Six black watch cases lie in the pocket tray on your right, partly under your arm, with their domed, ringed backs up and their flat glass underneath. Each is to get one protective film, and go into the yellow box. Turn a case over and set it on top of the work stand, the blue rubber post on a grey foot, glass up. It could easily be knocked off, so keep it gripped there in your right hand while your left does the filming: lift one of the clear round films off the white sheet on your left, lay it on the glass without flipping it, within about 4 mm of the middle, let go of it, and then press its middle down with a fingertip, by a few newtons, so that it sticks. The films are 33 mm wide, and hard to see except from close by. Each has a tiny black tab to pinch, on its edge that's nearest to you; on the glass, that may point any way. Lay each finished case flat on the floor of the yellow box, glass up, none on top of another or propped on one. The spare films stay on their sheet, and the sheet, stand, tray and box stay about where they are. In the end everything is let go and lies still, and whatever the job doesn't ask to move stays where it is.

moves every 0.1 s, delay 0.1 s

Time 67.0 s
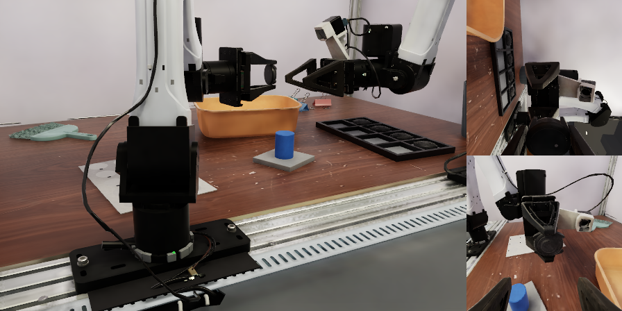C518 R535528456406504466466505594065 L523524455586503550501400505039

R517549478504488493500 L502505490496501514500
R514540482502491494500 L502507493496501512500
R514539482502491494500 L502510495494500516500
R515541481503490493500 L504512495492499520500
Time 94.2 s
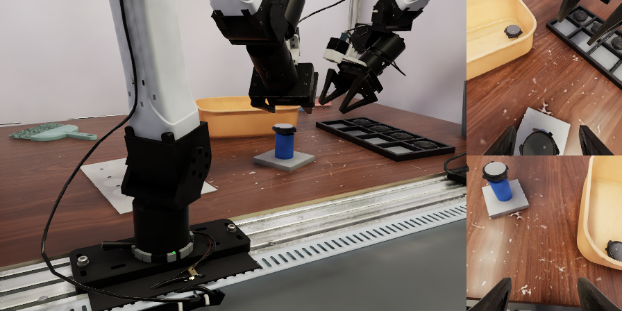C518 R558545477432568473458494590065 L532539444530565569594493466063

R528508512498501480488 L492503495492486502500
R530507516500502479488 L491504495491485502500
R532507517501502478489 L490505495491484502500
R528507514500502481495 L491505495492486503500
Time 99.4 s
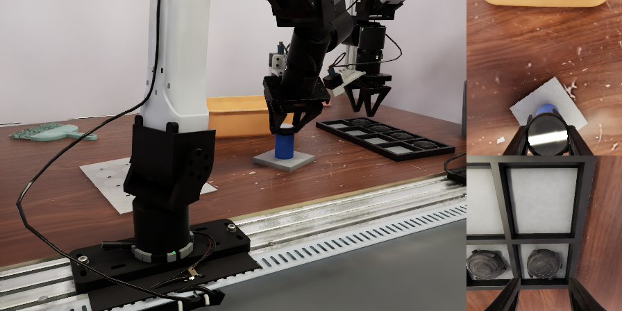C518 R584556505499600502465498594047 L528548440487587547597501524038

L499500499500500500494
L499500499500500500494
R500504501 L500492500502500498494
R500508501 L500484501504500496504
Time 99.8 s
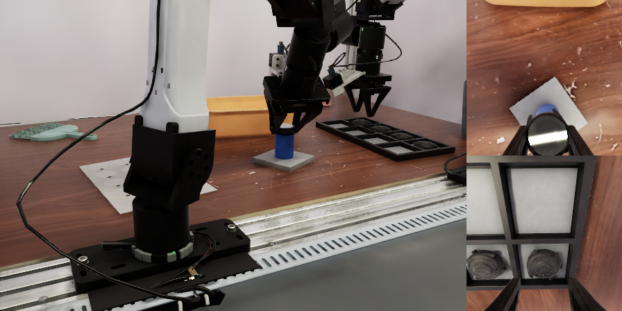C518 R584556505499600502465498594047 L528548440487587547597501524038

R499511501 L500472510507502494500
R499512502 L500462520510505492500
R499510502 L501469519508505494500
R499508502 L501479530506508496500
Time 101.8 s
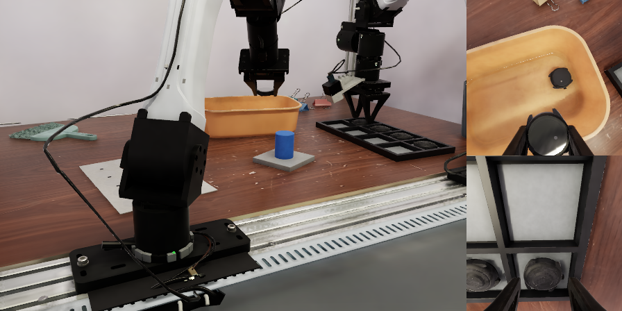C518 R584559505499600502465498594047 L523540490510581558599498485038

L501503534500515501500
L503501538501514501500
L501503533500513501500
L501504520499511501500
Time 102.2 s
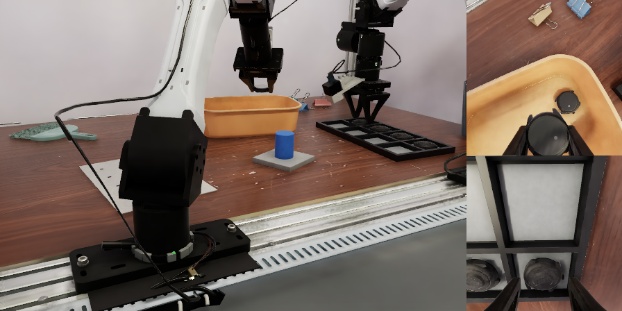C518 R584559505499600502465498594047 L522540501514580558597501475038

L502504516499510500500
L502504513499509500500
L502503515500508500500
L501503514500507500500
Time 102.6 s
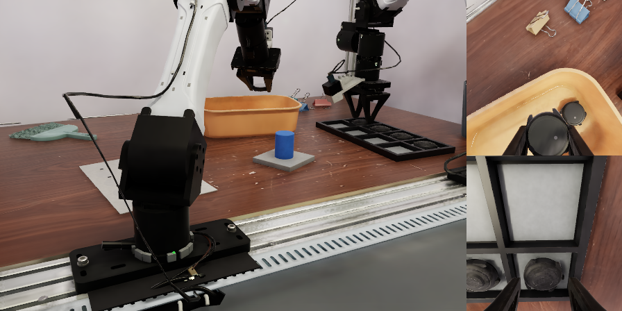C518 R584559505499600502465498594047 L522540507517580557595502469038

L501504512499506499500
L501504511499506499500
L500504511499506499500
L500504511499506499500
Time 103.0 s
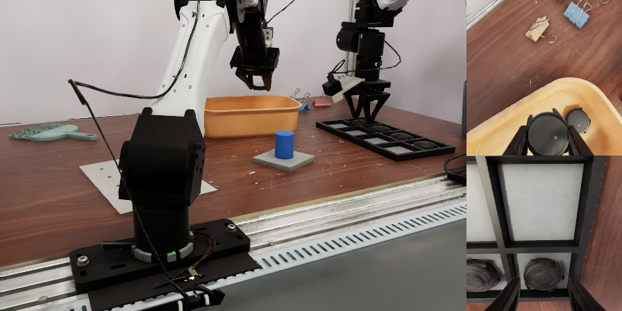C518 R584559505499600502465498594047 L522540510518580557594503465038

L500504508500505499500
L501505504499504499500
L502505502499503499500
L502504502499503498500
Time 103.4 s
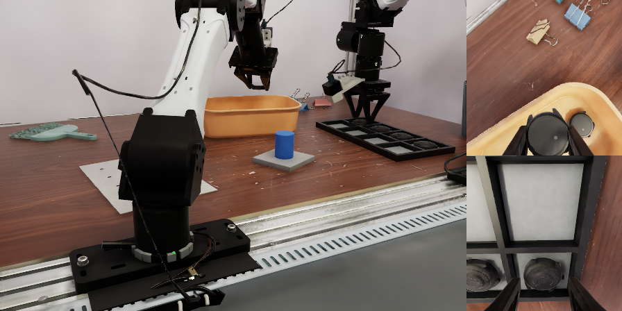C518 R584559505499600502465498594047 L521540512519581556593503464038

L502503504500503498500
L502502504501503498500
L501502504501503499500
L501501503
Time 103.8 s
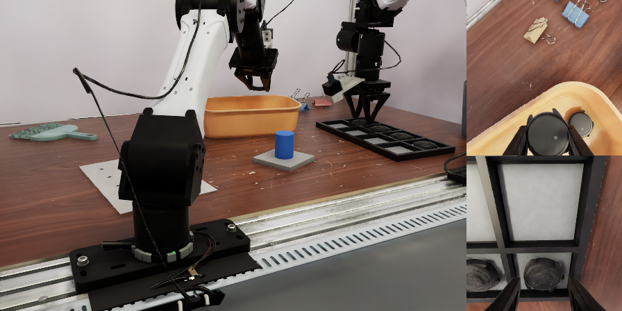C518 R584559505499600502465498594047 L521541512520581555593502462038

L501501503
L501499502
L501498502
L500497502
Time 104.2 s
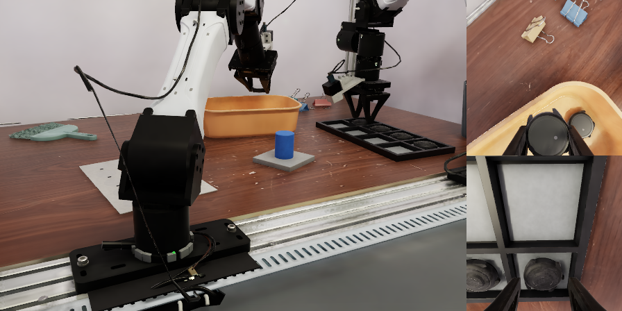C518 R584559505499600502465498594047 L522542512522581554592502461038

L500498501
L500498501
hold
hold
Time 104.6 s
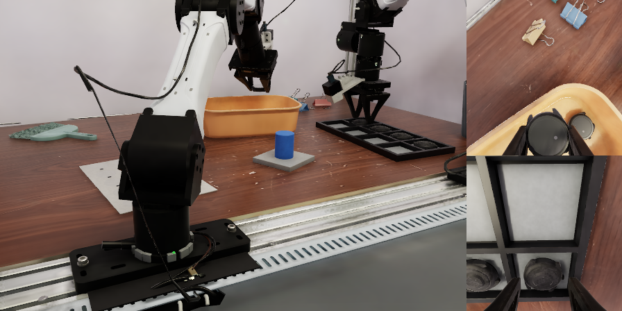C518 R584559505499600502465498594047 L522542513522580555592502461038

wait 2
R500502499499500499500 L499511498497499500500
R501506498 L498521496495499501500
R501509497497500499500 L498533495493498501500
R501510496497500498500 L497545494491498502500
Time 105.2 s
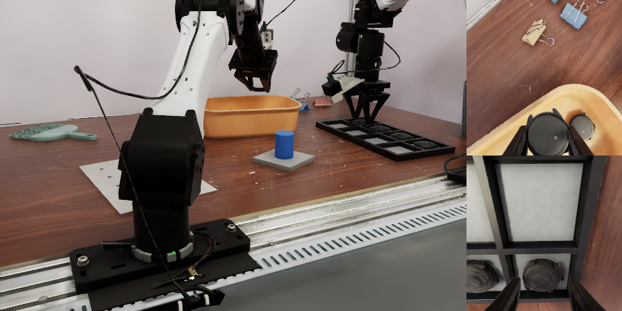C518 R584560505500600502465498594047 L522542513522580555592502461038

R502511496496500498500 L497553493489498502500
R502510496497500498500 L497553492489498502500
R501507497 L497543493491498502500
R502506496 L497532493493498501500
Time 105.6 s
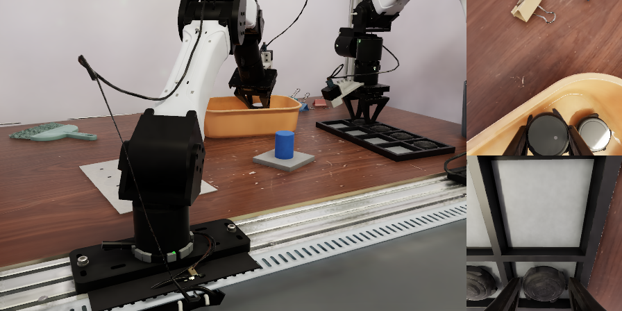C518 R584562504501600499465501594047 L521555511520585549592500460038

R502506497 L497524494495498501500
R502506497 L497523494495498501500
R502506496 L498520495495498501500
R502506497 L498517496496498501500
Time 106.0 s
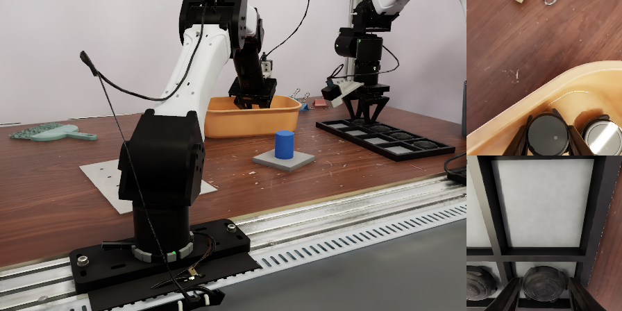C518 R584562504501600499465501594047 L521559511520586546592500460038

R502506497498500499494 L498514496496498501515
R502506497498500499494 L498509497497498500515
R502506496498500499488 L498508497497498500510
R502506494497500499488 L498508497497498500500
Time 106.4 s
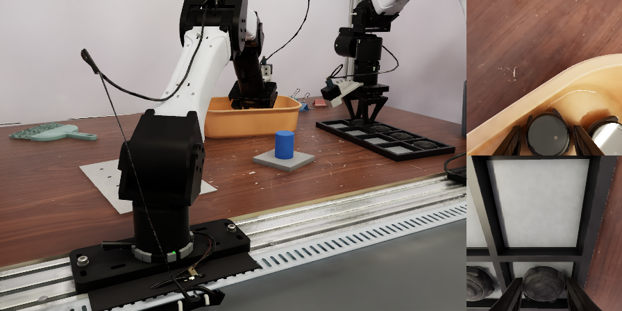C518 R584562505500600500465500594040 L521561510520587545592500461051

R503506494497500499488 L498508497
R503506494497500499494 L498507497
R502506494497500499494 L498507497
R502500496499500499494 L498497498499500501500
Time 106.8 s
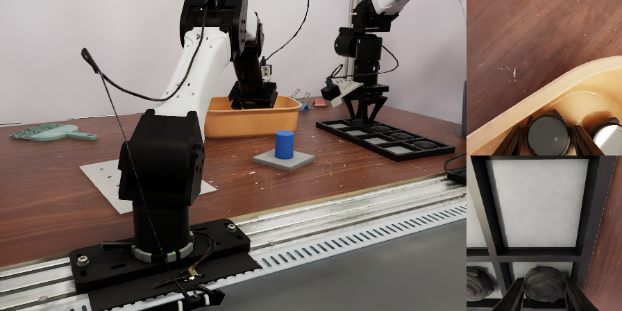C518 R584562505500600500465500594038 L521562510520587545592499462051

R501493497501500500504 L499488499501500500500
R500485499504500502500 L499475500504500500500
R499478501506500503500 L500462501506500499500
R493466498507500508500 L500440502510500498500
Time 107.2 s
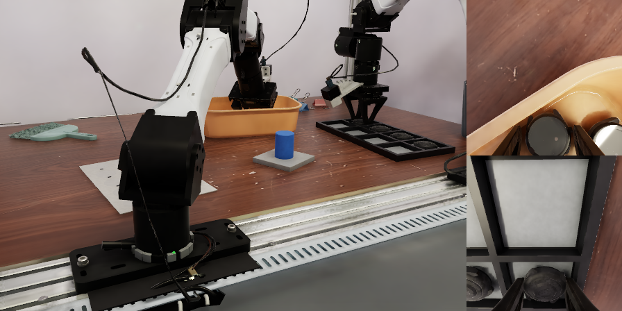C518 R584562505500600500465500594038 L521562510520587545592499462051

R486454495509500514500 L500418502514500496500
R487460494507500512500 L500421503514500496500
R480467485502499516500 L499427493511499489500
R474476476497498520500 L497443480506498483500
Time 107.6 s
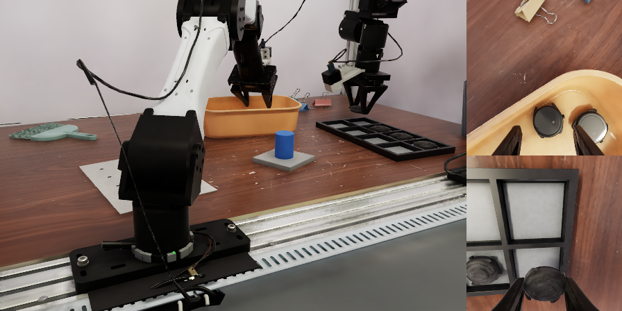C518 R581553505491599507465491593038 L521549511521584550593499462051

R468478468493498524500 L496459469501498478500
R464473465493498527500 L498461468501498474500
R460469467494498529500 L502458470502498472500
R460469467494498530500 L506456470503498470500
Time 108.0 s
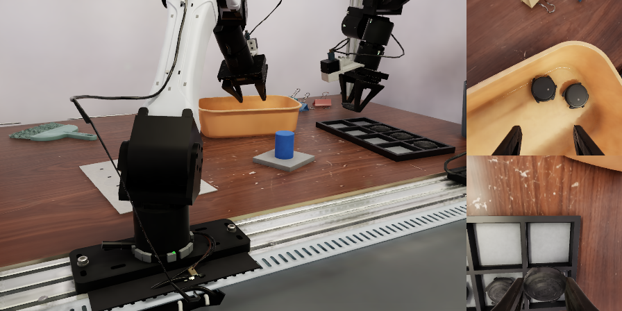C518 R573550496473596498464491593038 L516545499532583546593481469051

R459469468494498531500 L507456470503499470500
R459469469494498531500 L507456469503499470500
R458467470494498532500 L506457469503499470500
R458466471494498532500 L506458468503499470500
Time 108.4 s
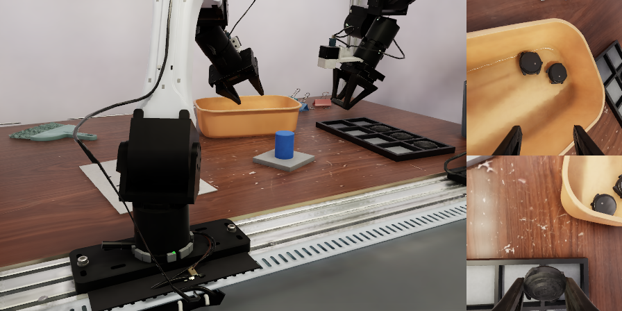C518 R563546486451586489464492593038 L515542488550575544587456477051

R458465471494498533500 L506459467503500470508
R458464471494498533500 L505459466503500470508
R458462472494498533500 L504460466503500470505
R458460473494498534500 L504460465503500470500
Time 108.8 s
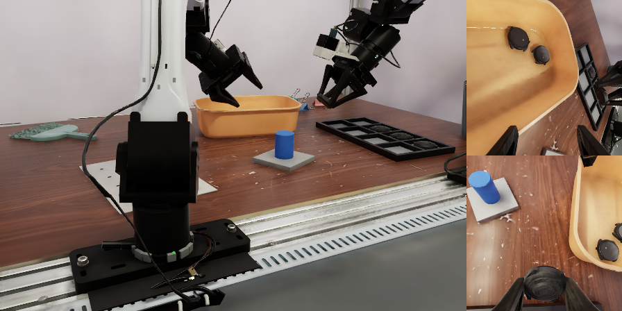C518 R553543476431570480465492593038 L513539477565562543573433487059

R459458474495498534500 L504460465503500470500
R460457475495498535500 L504460464503500471500
R460455476495497535500 L503460464503501471500
R460452478496497536500 L502461464503501471500
